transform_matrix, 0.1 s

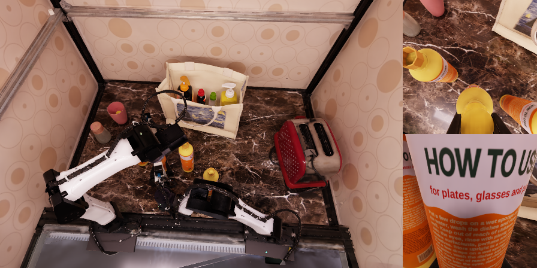R 242 152 82, 96 26 0, 26 -96 0, 46. L 240 148 250, 53 24 -82, 37 -93 -4, 30. Camera -119 -42 977, 50 3 -87, 6 -100 0
right matrix: 0.004 0.263 0.965 0.242 0.002 -0.965 0.263 0.152 1.000 0.000 -0.005 0.082; gripper: 0.046
left matrix: 0.768 0.366 0.526 0.240 0.278 -0.930 0.242 0.148 0.577 -0.040 -0.816 0.250; gripper: 0.030

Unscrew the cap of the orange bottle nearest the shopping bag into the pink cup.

right gripper: 0.000
left matrix: 0.716 0.384 0.582 0.246 0.296 -0.923 0.245 0.153 0.632 -0.003 -0.775 0.270; gripper: 0.000
